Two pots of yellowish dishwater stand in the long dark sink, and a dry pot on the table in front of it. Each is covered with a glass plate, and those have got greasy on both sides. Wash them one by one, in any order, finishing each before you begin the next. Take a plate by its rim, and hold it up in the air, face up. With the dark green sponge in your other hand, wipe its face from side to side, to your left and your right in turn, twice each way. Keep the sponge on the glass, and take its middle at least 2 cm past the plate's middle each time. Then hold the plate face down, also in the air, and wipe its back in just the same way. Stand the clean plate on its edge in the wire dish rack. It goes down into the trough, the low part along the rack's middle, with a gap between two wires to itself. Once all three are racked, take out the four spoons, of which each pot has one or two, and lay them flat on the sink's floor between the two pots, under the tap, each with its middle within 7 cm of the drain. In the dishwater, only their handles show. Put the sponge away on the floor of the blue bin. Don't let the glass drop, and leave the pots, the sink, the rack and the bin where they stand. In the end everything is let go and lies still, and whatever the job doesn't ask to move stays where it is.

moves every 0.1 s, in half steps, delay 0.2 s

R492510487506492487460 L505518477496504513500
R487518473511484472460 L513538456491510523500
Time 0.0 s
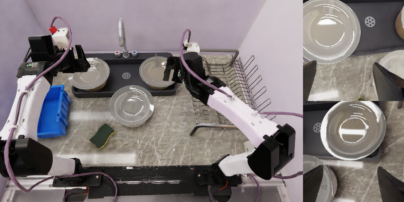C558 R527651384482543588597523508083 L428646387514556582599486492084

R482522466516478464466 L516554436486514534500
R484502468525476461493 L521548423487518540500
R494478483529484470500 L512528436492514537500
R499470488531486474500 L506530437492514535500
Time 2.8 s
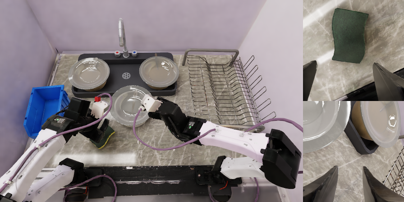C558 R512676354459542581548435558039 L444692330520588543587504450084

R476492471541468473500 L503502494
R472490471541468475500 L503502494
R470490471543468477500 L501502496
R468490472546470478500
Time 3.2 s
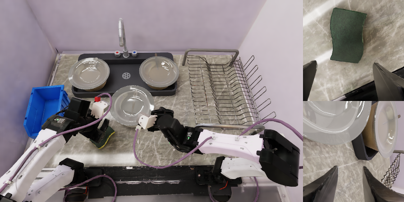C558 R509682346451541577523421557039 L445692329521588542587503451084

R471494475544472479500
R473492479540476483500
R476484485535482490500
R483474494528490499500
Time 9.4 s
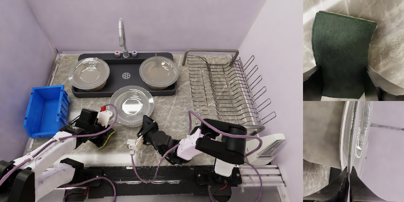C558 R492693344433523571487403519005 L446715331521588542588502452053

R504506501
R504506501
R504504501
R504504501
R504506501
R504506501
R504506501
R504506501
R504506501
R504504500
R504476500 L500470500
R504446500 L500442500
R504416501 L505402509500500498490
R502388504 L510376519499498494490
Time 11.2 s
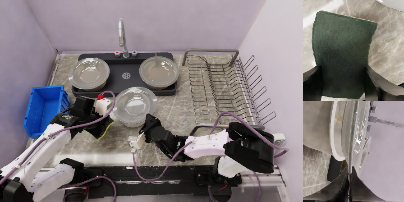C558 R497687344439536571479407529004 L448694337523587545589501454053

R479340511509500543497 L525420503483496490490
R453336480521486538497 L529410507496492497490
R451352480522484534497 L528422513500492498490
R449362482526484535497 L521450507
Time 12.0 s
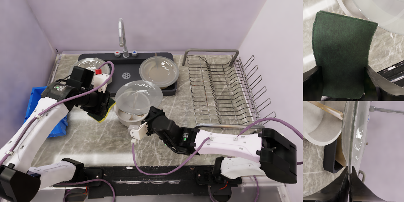C558 R499673344441539571485408537004 L454669345524588542592494460053

R447374482532484530497 L507472509507492507490
R433384466537476524497 L519444524518488512490
R419390451541472519497 L531422537526484513490
R427390461537474522497 L533414542530478516490
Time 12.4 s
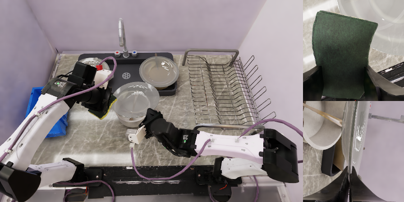C558 R497671341438538569482408535004 L456665346521587545593497463053

R441390481532482528497 L527418543531472520490
R458384501528492535497 L519434536527474521490
R463380509527494537497 L524440535527472523490
R463380509525496539497 L528444535529470525490
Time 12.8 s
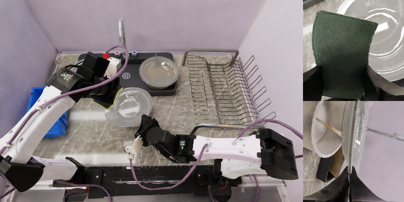C558 R492672334434540563472408528004 L463652353513581557595508468053

R463380509525496539497 L535442536529472525490
R465384508523496539497 L538464528522476517490
R468396506521496538497 L528484517516480512490
R476416505516498534497 L521498507511484509490
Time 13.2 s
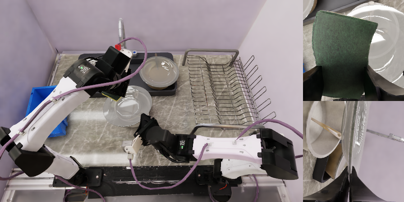C558 R490669334433537564472407525004 L471645358499575566595520478053

R484434502512498531497 L521498504509490507490
R488448499507498527497 L521494505510492503490
R490456499505498524497 L519492506510494503490
R492464497502498520497 L515492506508494501490
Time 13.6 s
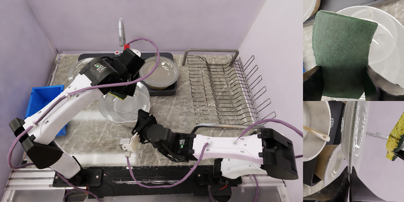C558 R488662335430529565478404519004 L476646359493573568595525484053

R494474497502498516497 L517490506508496501490
R494484499501498512497 L517490506508496501490
R496492499501498506497 L517492504508496503490
L512492503508498503490
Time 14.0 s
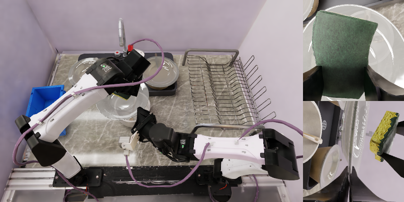C558 R487658335428522566485402517004 L478647360492572568596525485053

R498508496 L506490503508498503490
R500510498 L500488502506498503490
R500510498 L498488502506496501490
R500510498 L500488502506498501490
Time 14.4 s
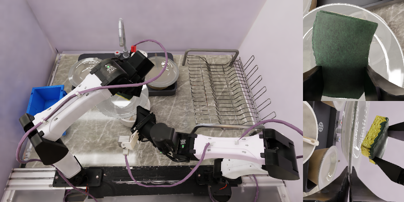C558 R487656335427519566489402516004 L480647360491572569596526486053

R500510498 L500488502506498501490
R500510498 L500490502506498503490
R500510498 L500492502
R500510498 L498496502
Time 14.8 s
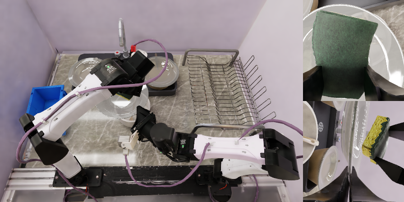C558 R487656335427519566489402516004 L480647360491571570596526487053

R500510498
R500510500
R500508498
R500508498
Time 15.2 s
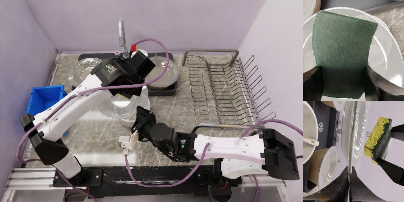C558 R487656335427519566488402516004 L480646360489570571595527488053

R502508500
R502508500
R502506500
R500506500
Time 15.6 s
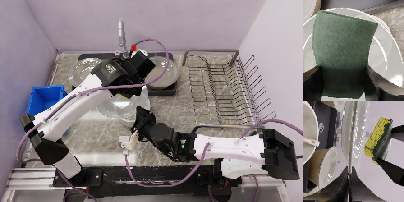C558 R487656335427520565488402516004 L480646360489570571595527488053

R502504500
R502504500
R500504500
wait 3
L506522499498500496490
L512542499494500497490
L514560498491500495490
L518566496491500493490
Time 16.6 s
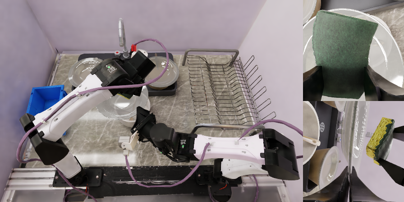C558 R487657335427520565487402516004 L480646360489570571595527488053

L518560498495500491490
L516548498499500490490
L508528499501500490490
R498492500 L501514496501502492490
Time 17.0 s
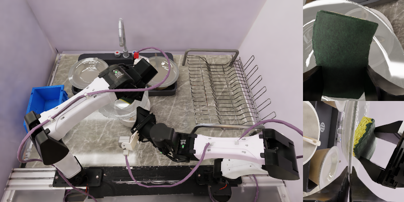C558 R487658335427521565487402517004 L481656360487573568595528488053

R496484500503500506497 L479506495501502492490
R496482502503500506497 L459504493501502492490
R496482502503500506497 L437504492499502494490
R496482502503502506497 L419502494
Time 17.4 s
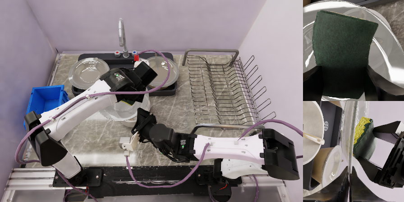C558 R487659335428523565485403518004 L481658360489572568596526488053

R496484502503502506497 L423504493
R498488502 L431506494498508500490
R500490504 L455508493498510500490
R500492502 L471510493498510500490
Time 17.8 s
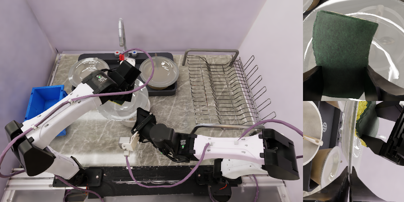C558 R487658335427522565486402517004 L469658360488572568597524492053

R500494502 L493510495496510500490
R500496502 L503510496496508500490
R502494504 L522508497496506500490
R502494504 L542508497
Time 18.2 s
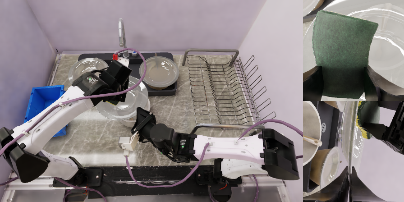C558 R487658335427521565487402517005 L465657360490572569597524490053

R502494504 L564506498
R498494500 L578506496
R494496497 L580506494
R491496495 L572508495
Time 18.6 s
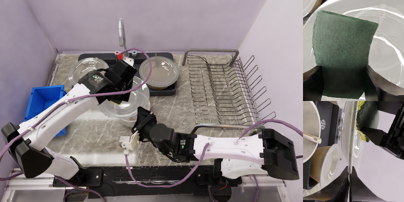C558 R488658336429521567487402516005 L471657360490572569596525488053

R491494495498494502496 L550508494
R492494497498494502497 L534508494
R491494495500494502497 L513510492
R491494495500494502497 L505512491
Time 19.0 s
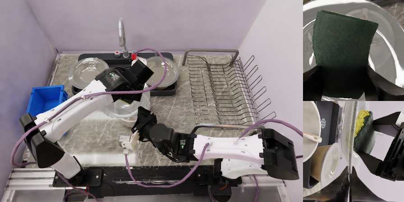C558 R488658336429521568487402517005 L480657361490572569596525488053

R493496495 L485512492
R496496499 L465514492
R498496498 L440514491
R500494500 L424512491
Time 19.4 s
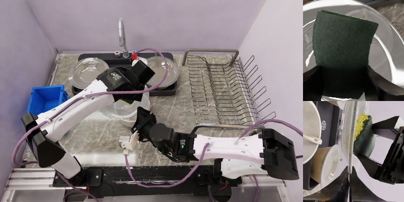C558 R487658335428521566487402517005 L480657360489572569596525489053

R506494503 L419510494
R509494507502506500496 L425512493497506504490
R509498507502506500496 L449514492497508504490
R511498507502506500496 L467514492497510504490
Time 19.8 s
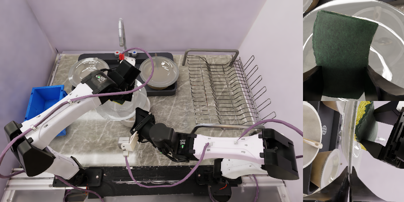C558 R486658334426521563487402517005 L470657360489572569597523491053

R509500505 L487514494495510505490
R508500503 L501514494494508503490
R508500503 L521514493494506503490
R506500503 L541514493494506501490
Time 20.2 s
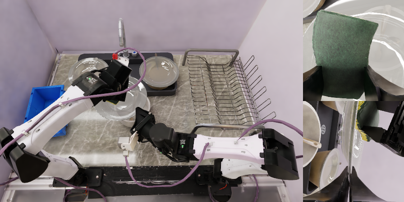C558 R486657335426521564487402517005 L465657360490571569597523490053

R506502501 L562514494494506503490
L580514492494504501490
R496502497 L581514490494502497490
R493502495498494502496 L575514491494500497490
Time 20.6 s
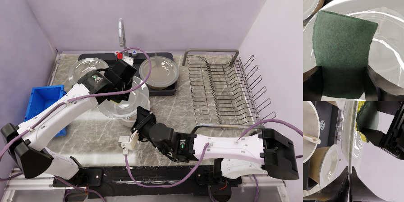C558 R487657336429521567487402516005 L470657361489571570596526489053

R491502493498492502496 L553516489496498497490
R491502493498492502496 L539516491495498495490
R491502493498492500496 L523492489494500497490
R493500493498494500496 L517466492493502495490
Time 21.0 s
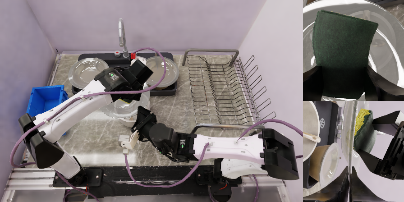C558 R488657336429521568487402517005 L480656361489571570596526488053

R496500497 L509440491494502497490
R502504498 L494424487496504497490
R504512501 L484444484494504501490
R506516503499504492496 L455472477492504503490
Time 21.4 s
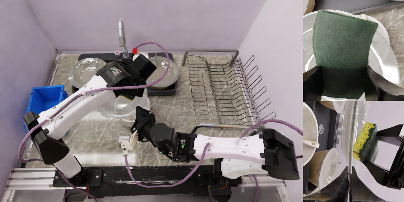C558 R486656335426519564490402516005 L482650362490570570596524490053

R506516503499504492496 L431498476491504507490
R506516503499504492496 L414504476491504507490
R506516503499504492496 L400492476496504502490
R506516503499504494496 L402486476
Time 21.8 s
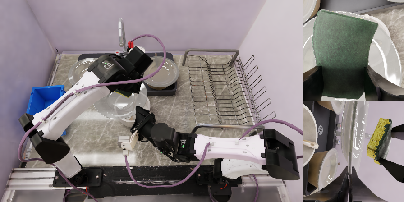C558 R486655335426518564490402516005 L477644361489571569596525490053

R504512503499504494496 L410492477500508500490
R504510501 L417494484502508500490
R502508502 L422498487502510500490
R500506500 L424500491502510500490
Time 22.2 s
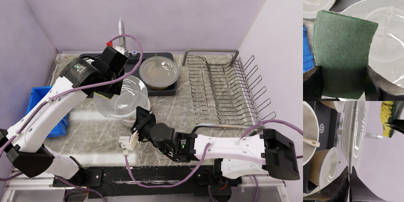C558 R487656335427520565488402517005 L461642357487572568596526492053

R498504502 L422500489502512500490
L424496489504512498490
L428498491504514498490
R496502499503500510496 L428498491504514498490
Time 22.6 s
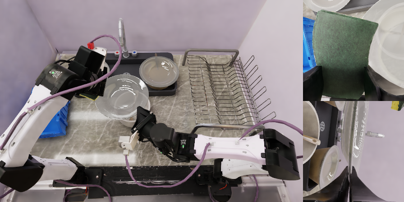C558 R487657335428521566487402517005 L446642355485571568596526493053

R498500498507500521496 L429500493504516500490
R498498500512500529496 L433500496504516500490
R504498501505502542496 L462502501504518500490
R504494500500502550496 L493502505504518500490
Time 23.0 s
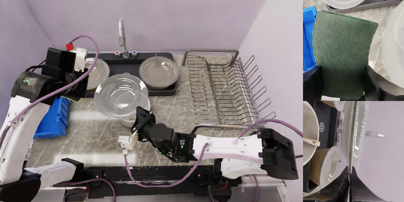C558 R486657335427518566491402516005 L431641353484571569596526495053

R502486498467502573496 L515504510502518498490
R502480498437504594496 L517506510502516498490
R504482498409502612496 L515506510504512498490
R503482496392500622496 L513504510504510498490
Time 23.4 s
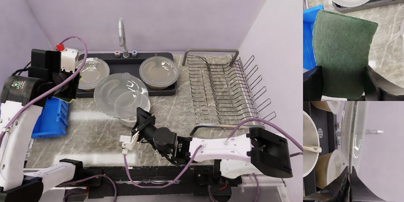C558 R486659336426506567510403520005 L426640352486571569596526493053

R504478498383500627496 L538498511503508494490
R499478494379496630496 L562488513503506490490
R493482489384492621496 L585480516501504488490
R486488484393490612496 L589474519500496486490
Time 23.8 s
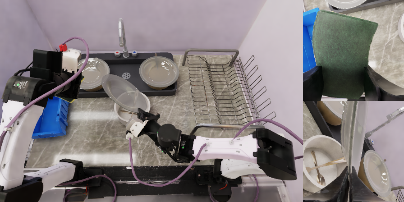C558 R488657337429501570556439557005 L429641353490571570596526488053

R484490482405488598496 L572472513500488486490
R485490480413488591496 L567476506499484488490
R490488481416488589497 L565480502499484488490
R492488481418488589497 L573480505499484488490
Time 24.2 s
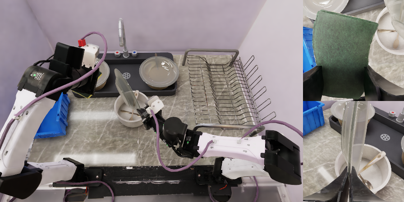C558 R488656338431500572572504569004 L445639356499572570596519481053

R496490480438490568497 L549486502497486492490
R498494480438488568497 L547492502497484494490
R498492480434490573497 L550494500498484496490
R500488484429490579497 L561494501500486496490
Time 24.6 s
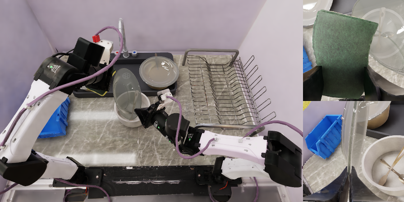C558 R487655338431501572563550559004 L458637358503572569597514481053

R500482484442492570497 L552496500500488496490
R498476484450492565497 L538500499500486498490
R498474484459492559497 L526498499502486500490
R498476486462492555497 L526496499502486502490
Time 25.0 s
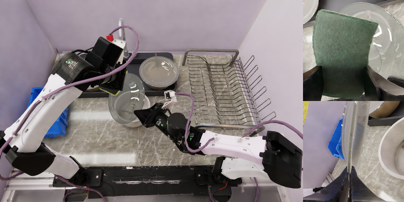C558 R488657338431505573547580539004 L469637358504573568598511482053

R501480488468492548497 L524498499502488502490
R501484490473492540497 L514498500502488504490
R499486488476492535497 L508498501502488504490
R499490488480492531497 L504494500502490504490
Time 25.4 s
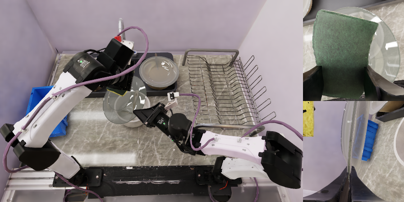C558 R488656338431503572530592524004 L476638358504573568598511483053

R501492490481492528497 L504494500502490502490
R501494490483492526497 L504496500502490502490
R501496490483492526497 L504496500502490504490
R501496490487492522497 L500494500502492504490
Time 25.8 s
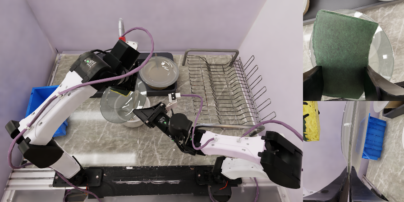C558 R488655338431503572521597516004 L479639359503573568598510484053

R501494490488492534497 L496494500502492504490
R501494490488490548497 L488492499502492504490
R501490490495490559497 L488492499502492504490
R503482490504488564497 L488492499502492504490
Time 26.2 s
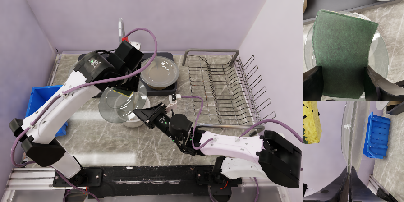C558 R488656338431502572513599510004 L481639359503573568598510484053

R506462487509488555497 L488492499502492504490
R510440485512490547497 L490494499502492504490
R516426484511490539497 L492498499
R516430484510490533497 L496500499
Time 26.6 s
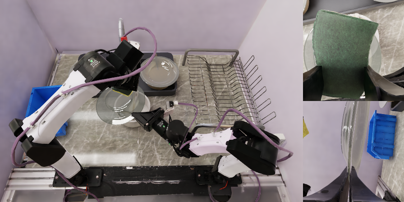C558 R486663339431495572500600507004 L480638359502573569598511486053

R512452484505490524497
R510468485504490518497
R508476483502492514497
R506480485501494510497
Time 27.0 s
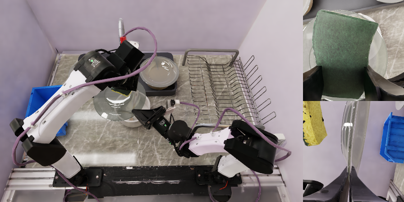C558 R487657339431485571489599510004 L479638359499573569598513488053

R505484491501496508497
R503488496
R502496498
R500506502
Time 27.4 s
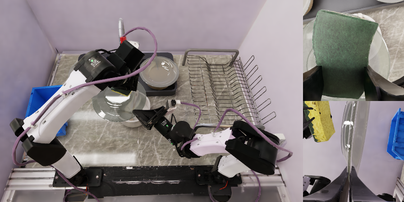C558 R488654337430481569483598510004 L479638358499573569598513488053

R500510502
R499510504
R499508504
R499508504
R499508504
R498508502
R498506502
R498506502
R498506502 L509522495500502498490
R498506502 L517544492501500496490
R498506502 L517558492
R498506502 L509556495503498494490
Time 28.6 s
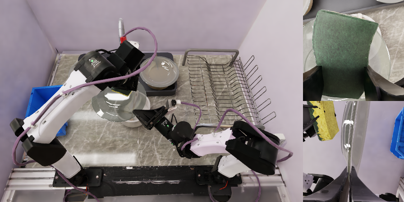C558 R489653337430479568482598511004 L479639358499573569598513488053

R498504502 L498526502507498491490
R500492500 L494510503505498491490
R502484500505500505497 L474502501503498494490
R502484500505500505497 L456502501
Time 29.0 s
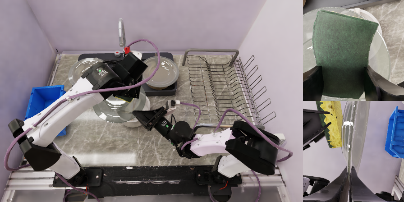C558 R488656337429484569486599509004 L481647357499573568598513487053

R502484500505500505497 L431502496
R502486498503500506497 L413502497
R502486500 L415504494
R502490500 L423510493
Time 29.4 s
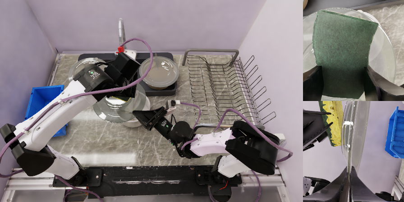C558 R488656337429483569485598510004 L476646357501571570599510489053

R500494500 L449514494497506504490
L467516496496506502490
L490514497496506502490
L500514498496506502490
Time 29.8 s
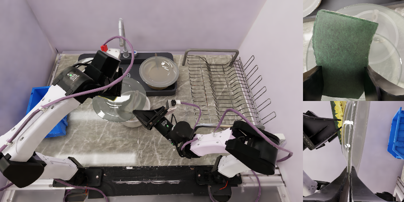C558 R488654337430481568484598511004 L464645357500571571599510490053

L520514498
L538514499
L561516501
L577516501
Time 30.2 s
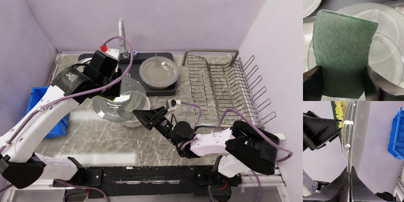C558 R488654337430481568484598511004 L465645357501571571599510489053

L572516499494496499490
L562516498494494499490
R498496496 L542516497494492499490
R498496496 L522516497496492500490
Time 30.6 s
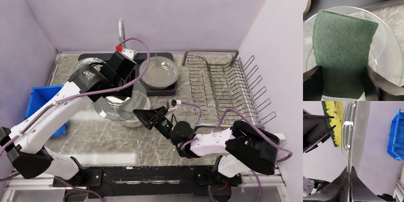C558 R489655338431481570484598510004 L477645358503571571598511485053

R498496496 L501516496496494500490
R498496496 L491518495494494501490
R498496496 L471518495494496503490
R498496496 L451516496494496503490
